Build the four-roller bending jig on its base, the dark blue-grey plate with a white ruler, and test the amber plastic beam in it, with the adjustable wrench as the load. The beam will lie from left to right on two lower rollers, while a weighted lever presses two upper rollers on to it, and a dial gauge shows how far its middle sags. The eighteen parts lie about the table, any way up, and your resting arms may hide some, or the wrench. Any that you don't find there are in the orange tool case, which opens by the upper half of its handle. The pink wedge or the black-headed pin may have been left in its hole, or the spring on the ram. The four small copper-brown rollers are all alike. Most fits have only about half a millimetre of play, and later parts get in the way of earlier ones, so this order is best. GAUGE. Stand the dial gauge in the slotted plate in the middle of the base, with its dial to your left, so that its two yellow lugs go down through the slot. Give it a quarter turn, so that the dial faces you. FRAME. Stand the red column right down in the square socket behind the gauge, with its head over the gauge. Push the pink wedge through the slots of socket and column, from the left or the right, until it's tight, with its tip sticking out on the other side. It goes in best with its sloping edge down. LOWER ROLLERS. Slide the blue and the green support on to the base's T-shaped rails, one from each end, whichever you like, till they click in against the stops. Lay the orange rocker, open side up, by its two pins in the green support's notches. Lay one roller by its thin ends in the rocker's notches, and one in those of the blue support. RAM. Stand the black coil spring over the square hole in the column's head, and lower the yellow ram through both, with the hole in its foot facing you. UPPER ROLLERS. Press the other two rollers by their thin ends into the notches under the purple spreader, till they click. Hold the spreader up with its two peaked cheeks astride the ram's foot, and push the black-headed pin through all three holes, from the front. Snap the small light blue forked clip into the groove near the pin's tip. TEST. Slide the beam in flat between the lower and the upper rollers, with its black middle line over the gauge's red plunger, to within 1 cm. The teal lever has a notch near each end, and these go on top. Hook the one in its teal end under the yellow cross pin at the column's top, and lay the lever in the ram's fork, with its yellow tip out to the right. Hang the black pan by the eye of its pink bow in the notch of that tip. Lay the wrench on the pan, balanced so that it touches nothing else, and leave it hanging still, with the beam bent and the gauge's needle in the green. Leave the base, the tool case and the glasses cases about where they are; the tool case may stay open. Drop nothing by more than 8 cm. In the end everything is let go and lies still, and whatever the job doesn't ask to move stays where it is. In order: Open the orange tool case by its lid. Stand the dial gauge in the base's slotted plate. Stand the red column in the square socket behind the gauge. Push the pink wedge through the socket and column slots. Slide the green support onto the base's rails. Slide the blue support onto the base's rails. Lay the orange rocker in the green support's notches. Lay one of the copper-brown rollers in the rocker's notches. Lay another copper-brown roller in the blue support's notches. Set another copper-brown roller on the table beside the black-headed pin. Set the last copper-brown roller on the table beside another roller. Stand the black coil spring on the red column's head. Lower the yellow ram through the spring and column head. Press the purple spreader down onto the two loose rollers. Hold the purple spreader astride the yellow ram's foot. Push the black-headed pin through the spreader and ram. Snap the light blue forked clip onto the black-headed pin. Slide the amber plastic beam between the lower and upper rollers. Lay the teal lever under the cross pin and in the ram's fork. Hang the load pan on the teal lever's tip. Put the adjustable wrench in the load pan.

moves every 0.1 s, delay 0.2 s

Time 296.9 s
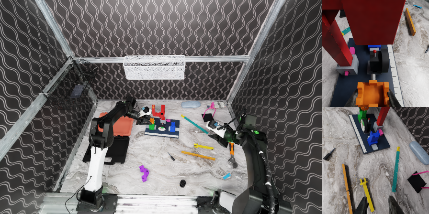C548 R561664348446566553549473583029 L480695389588547489488500401036

L505487503504501496490
L508489502504502497490
L509492501503502497490
L508494500502502498490
L503496500501501498490
L499499500500500498490
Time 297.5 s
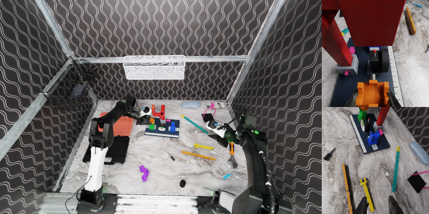C548 R561664348446566553549473583029 L480695389587548489488500401036

L495501500499499499490
L492503500499498499490
L492504500
L491506502498498500490
L496506502
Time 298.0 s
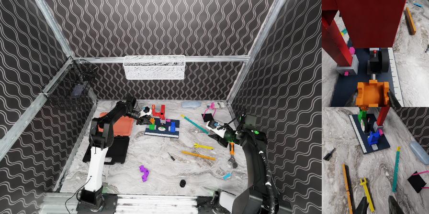C548 R561664348446566553549473583029 L480695389588547489488500401036

L499506502499500501490
L499506502
L502507501
L504508500500501499490
L502508500499501499490
